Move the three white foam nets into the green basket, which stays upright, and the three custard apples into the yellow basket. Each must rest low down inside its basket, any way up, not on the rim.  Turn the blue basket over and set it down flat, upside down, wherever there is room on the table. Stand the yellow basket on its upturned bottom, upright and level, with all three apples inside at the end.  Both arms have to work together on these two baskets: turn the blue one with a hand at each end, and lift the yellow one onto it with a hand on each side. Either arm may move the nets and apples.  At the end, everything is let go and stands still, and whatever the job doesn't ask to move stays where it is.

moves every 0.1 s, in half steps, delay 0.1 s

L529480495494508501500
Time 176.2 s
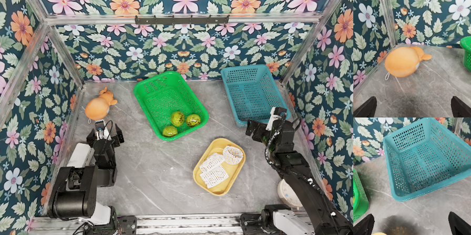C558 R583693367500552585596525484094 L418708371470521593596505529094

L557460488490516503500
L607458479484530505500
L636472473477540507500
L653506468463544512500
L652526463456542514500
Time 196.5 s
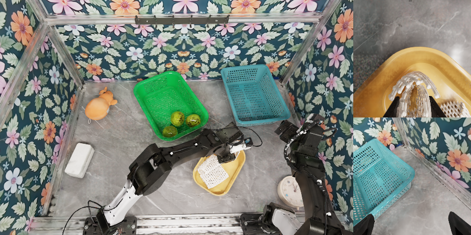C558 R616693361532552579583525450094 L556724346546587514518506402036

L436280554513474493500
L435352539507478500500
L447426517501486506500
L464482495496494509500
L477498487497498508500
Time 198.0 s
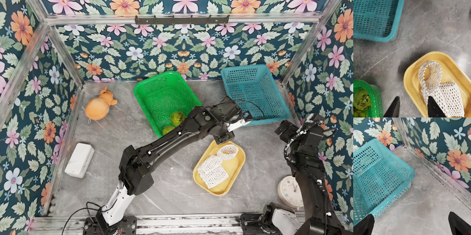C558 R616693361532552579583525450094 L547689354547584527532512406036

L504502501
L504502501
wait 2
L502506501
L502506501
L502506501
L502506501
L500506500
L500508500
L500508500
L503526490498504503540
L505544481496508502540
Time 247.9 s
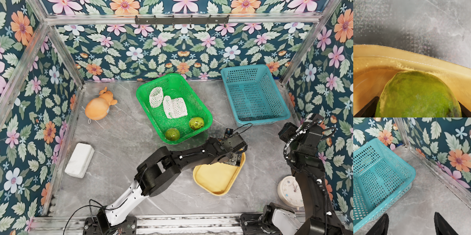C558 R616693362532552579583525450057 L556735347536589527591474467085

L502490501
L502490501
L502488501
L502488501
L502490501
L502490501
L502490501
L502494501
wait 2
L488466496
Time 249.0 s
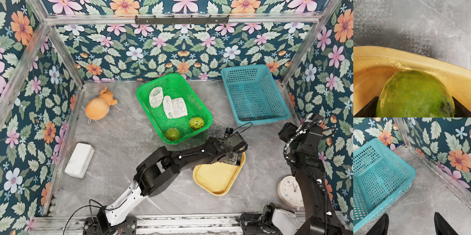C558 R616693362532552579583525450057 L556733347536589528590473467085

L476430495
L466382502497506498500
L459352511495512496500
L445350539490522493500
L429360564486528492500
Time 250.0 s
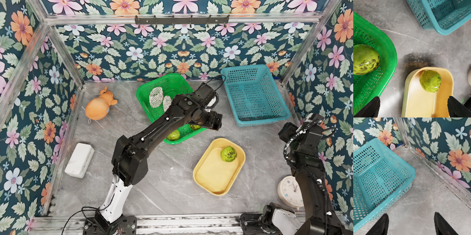C558 R616693362532552579583525450057 L530696372549585519582463456085

L410528608496544472500
L421582596495544471500
L428624581496542469500
L455636549496538469500
L483624532502532468500
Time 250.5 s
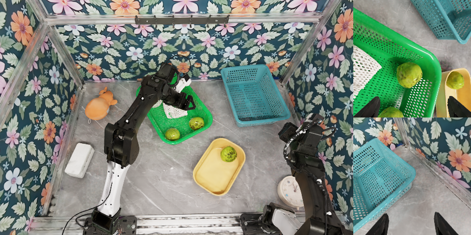C558 R616693362532552579583525450057 L508702395563576512567453443085

L508584516504524475500
L522548507504518478500
L524526505502514484500
L519524502500510487500
L514528498494508491500
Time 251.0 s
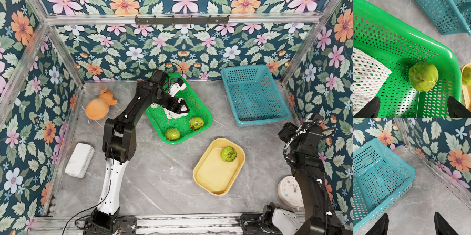C558 R616693362532552579583525450057 L505711398571570508558450436085

L513530500493506492500
L510532497492504494500
L506524499495502496500
L503506500
L502494501
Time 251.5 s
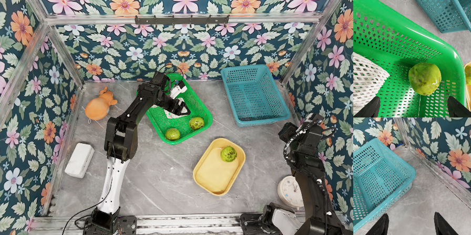C558 R616693362532552579583525450057 L507715398573568504554446436085

hold
hold
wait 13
L527516481498500499500
L556536463
L580556458500502497500
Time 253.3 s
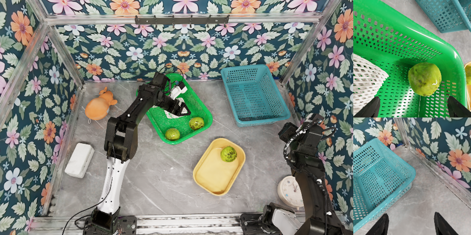C558 R616693362532552579583525450057 L508718396573568503554445436085

L594554469506502495500
L580542494513498493500
L561540509512494494500
L535526520511494496500
L517516523510494497500
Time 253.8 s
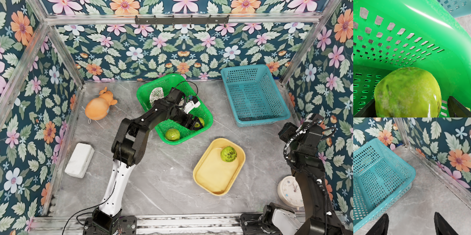C558 R616693362532552579583525450057 L523729386574567499551443435085

L507520518506496499500
L503522512
L501522508
L501524508
L500524507499498502468
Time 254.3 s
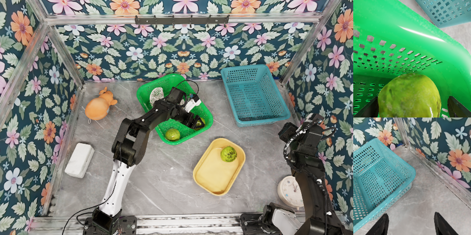C558 R616693362532552579583525450057 L524728389575566503551445434085

L499522504496498502468
L500514500497498500483
L500514500496498502486
L500514500499500502486
L498514499499500502486
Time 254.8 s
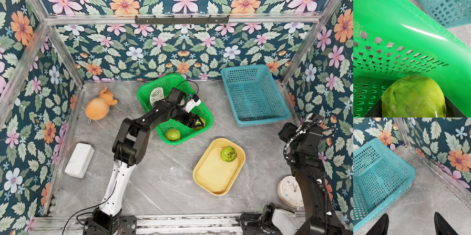C558 R616693362532552579583525450057 L524729389575566504552445434069

L482484501499502504490
L465452503500502507490
L471406488505512516490
L480360477513522523490
L503332447524534528490
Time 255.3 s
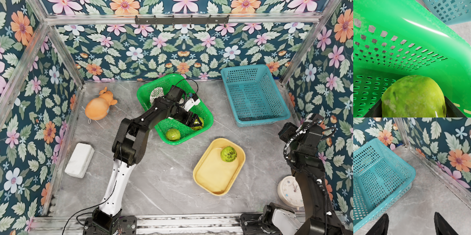C558 R616693362532552579583525450057 L522725389572570502554447434069

L514332413528542536490
L512390406516534532490
L500428424507524520490
L480462457500512513490
L471464483502504507490
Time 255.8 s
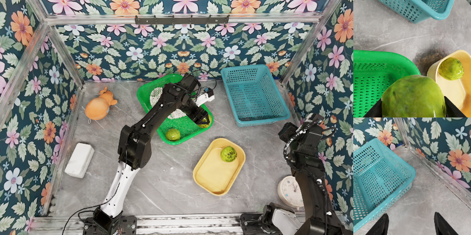C558 R616693362532552579583525450057 L527707380560580498546463420069

L478456496507502500490
L488454496508502496490
L495452496509502494490
L497452498508502493490
L500462497506502495490
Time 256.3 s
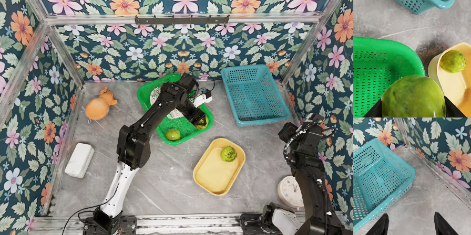C558 R616693362532552579583525450057 L524705379557582497547464419069

L501480498
L503496500
hold
hold
hold
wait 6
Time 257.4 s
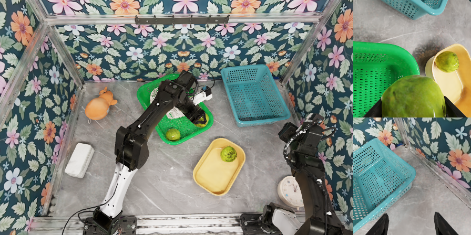C558 R616693362532552579583525450057 L524701379559581499546466418069

L502504501
L502504501
L502504501
L500506500
L500506500
L500506500
L500506500
L500506500
L516514462505510514490
L533522424512518524490
L545532386519528537490
L557520360529538545490
L553516362536542548490
L542530373538540552490
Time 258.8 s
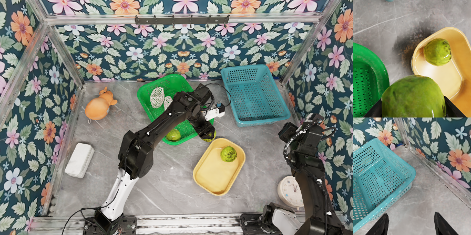C558 R616693362532552579583525450057 L534707361545589495536476410069

L522558396543538556490
L511578410546540558490
L497600448542534550490
L495614481538528539490
L490610513529516527490
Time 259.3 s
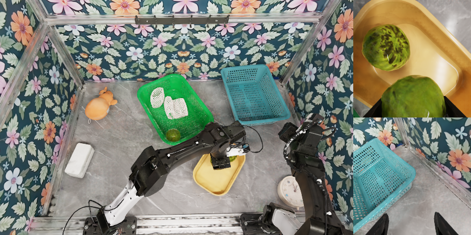C558 R616693362532552579583525450057 L543719335520598504510502401069

L486600532520506520490
L488564529515502514490
L491532521511502509490
L488524519510500507490
L488524519510500507490
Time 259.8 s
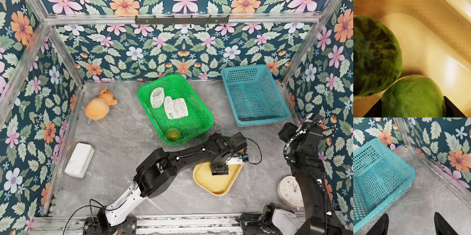C558 R616693362532552579583525450057 L543730336513599510505509401069

L488522519510500507518
L487522517510500507518
L485522516508500509514
L483518509504500511500
L488512503501500508500
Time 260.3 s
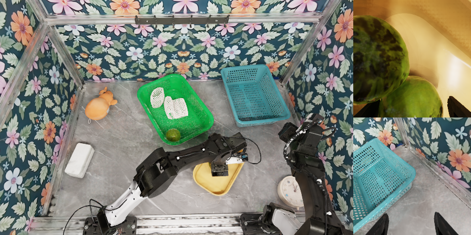C558 R616693362532552579583525450057 L543732338513598514504513401085

L491508498
L494500495
L496498495
L498498496
L500496497
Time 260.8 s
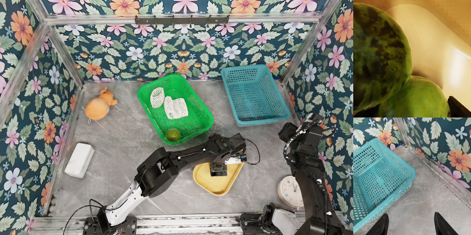C558 R616693362532552579583525450057 L542733339510598514504514401085

L501496498
L504496498
L506496499
L506496499
L504496501
L504498501
L503498500
hold
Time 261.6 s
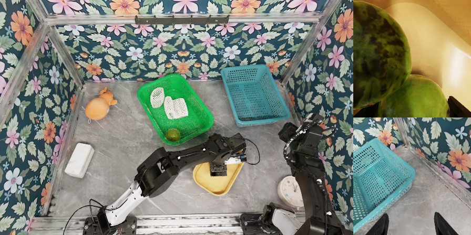C558 R616693362532552579583525450057 L541733339510598514504514401085

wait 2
L496466495
L494432491
L486390509498490496500
L472364527496480495500
L448366558492466491500
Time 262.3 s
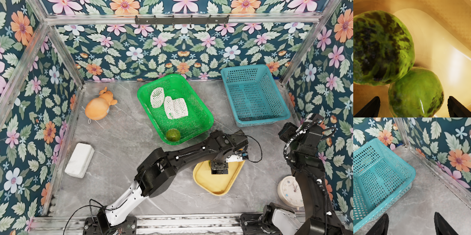C558 R616693362532552579583525450057 L542725340510599514505514401085

L423382584487456490500
L405428591482454494500
L403466584480456497500
L415506571482462494500
L427526565484466491500
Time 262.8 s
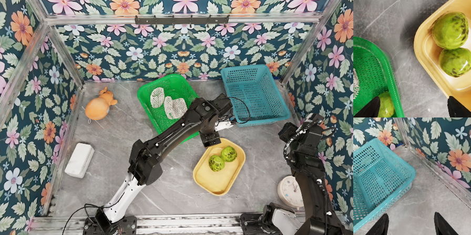C558 R616693362532552579583525450057 L528704360515598515532510406085

L444542553485472493500
L459536554488476493500
L484542538492486494500
L498562519494492495500
L500560510495496496500
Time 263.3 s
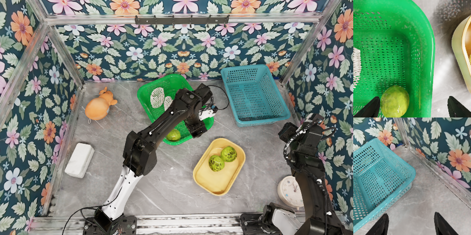C558 R616693362532552579583525450057 L516712372514599510547502412085

L496548515
L498514526502498494500
L493504530502498494500
L485506529
L485506526
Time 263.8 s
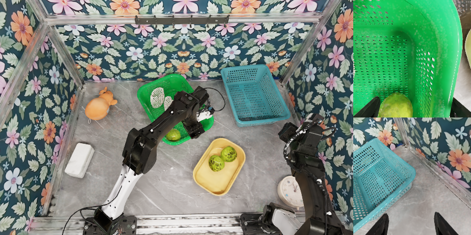C558 R616693362532552579583525450057 L514719374514599508549500413085

L486504522
L484504521
L486504515
L491504508
L495504506
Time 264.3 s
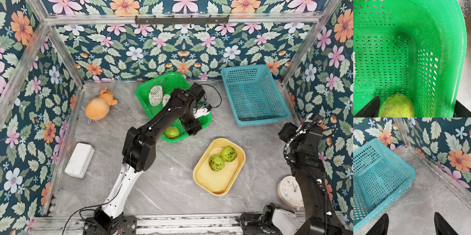C558 R616693362532552579583525450057 L512719378515599508549500413086

L496504505
L498504503
L498504503
L498504503
L498504503
L498504503
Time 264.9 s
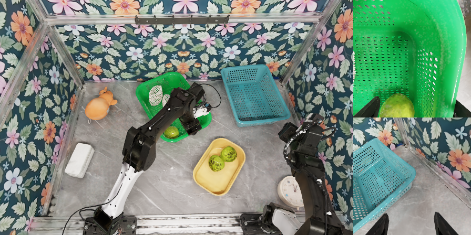C558 R616693362532552579583525450057 L512719378515599507548499413086

L498502503
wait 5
L493464500504502495500
L484432498507502490500
L432436506493502487500
L385444512479502484500
L370452512476502482500
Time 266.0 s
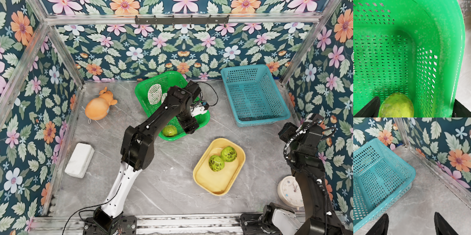C558 R616693362532552579583525450057 L507718380517598505548496412086

L380462506480504480500
L443466486488510483500
L492468471493514487500
L523464470499514492500
L523464473499510492500
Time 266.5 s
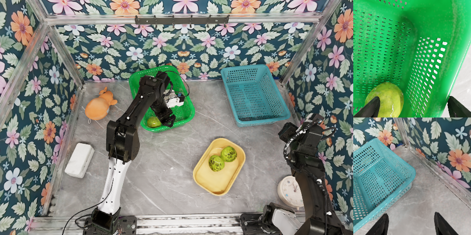C558 R616693362532552579583525450057 L486717385523597495550484415086

L519466475500506493500
L517464478500504493500
L515468481500504493500
L511474489502502494500
L505488494
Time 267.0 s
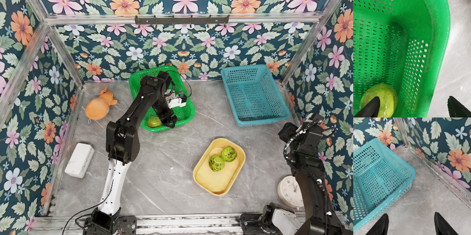C558 R616693362532552579583525450057 L488714383525597494547483414086

L498502496
L498508499
L497508500
L499502504
L499502504
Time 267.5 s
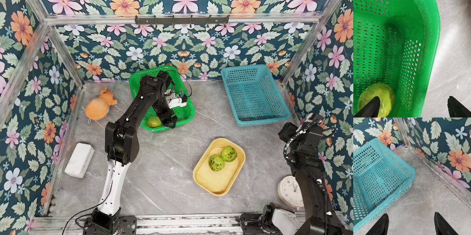C558 R616693362532552579583525450057 L489712382527596494546482413086

L499502504
L499502504
L499502504
L499502504
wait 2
L502504497516510512494
L507508490532520524494
L509516484544528534488
L515510494556534538488
L509510514551524526488
L497516530538512516489
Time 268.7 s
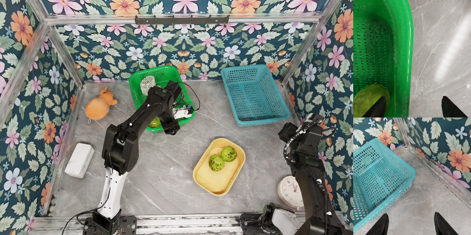C558 R616693362532552579583525450057 L492717375512599505535500406069

L492512537524504508493
L486506532515500507500
L489498521511500506488
L487500513506500505494
L487500510506500505488
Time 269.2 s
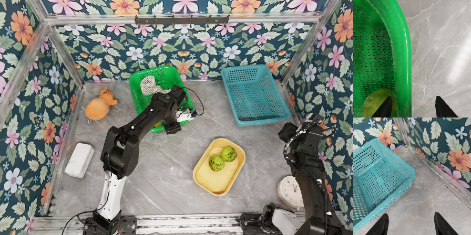C558 R616693362532552579583525450057 L493719377510598515531511406053

L488500509505500504488
L490502507505500504488
L492500504503500502488
L494498501502500501488
L498496499500500500488
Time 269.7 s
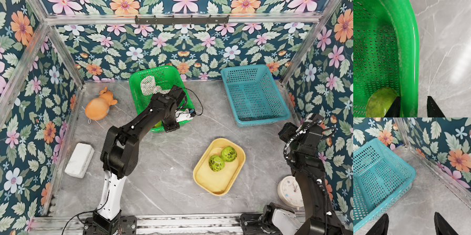C558 R616693362532552579583525450057 L491720378508598517530514406032

L500494500500500500488
L501494498500500500488
L502496494498500499489
L504496495498500499490
L504496495498500499494
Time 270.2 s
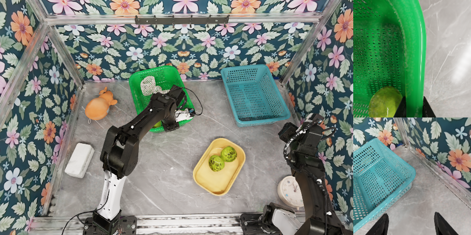C558 R616693362532552579583525450057 L491719379507598518530515406019

L502496497498500499494
L506494495500500497494
L509496494500500497504
L519496492500498497500
L526496489501494498500
L535496484501490498500
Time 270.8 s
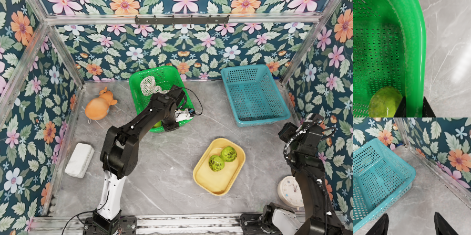C558 R616693362532552579583525450057 L491719379507598518531515406019

L545496481501488498500
L551496479501486498500
L555496481501484498500
L555498484501482498500
L554504486500482500500
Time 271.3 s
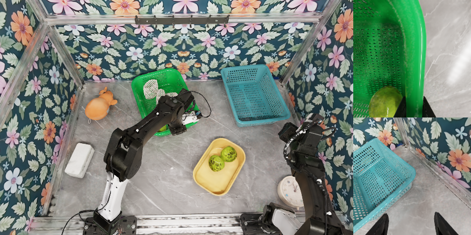C558 R616693362532552579583525450057 L499718373506598518535515408019

L553512490500482500500
L548522494499482502500
L541528496500482503500
L535530497499484504500
L527530501499486504500
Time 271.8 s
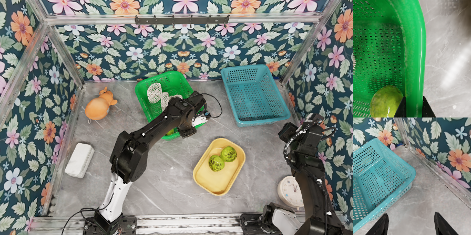C558 R616693362532552579583525450057 L508715370507598519542515410018

L522530504499488504500
L514530505498490503500
L510530507498492503500
L508530506498494503500
L508530506498494503500
